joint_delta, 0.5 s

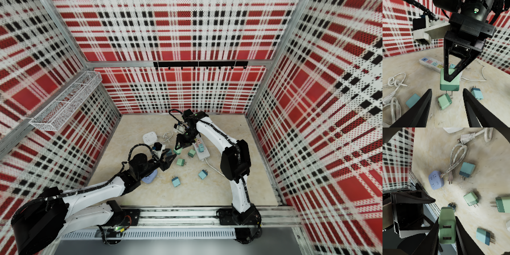R joints 32 119 111 -74 -38 1, 310 7 176, -23 58 -78, 45 -64 -62, 26. L joints -40 71 22 35 6 -8, 276 46 176, 67 -70 -23, -69 -71 16, 58. Camera -53 -67 796, 64 0 -77, -1 -100 -1

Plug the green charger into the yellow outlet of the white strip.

R459485479586673514474 L465510612222337342501
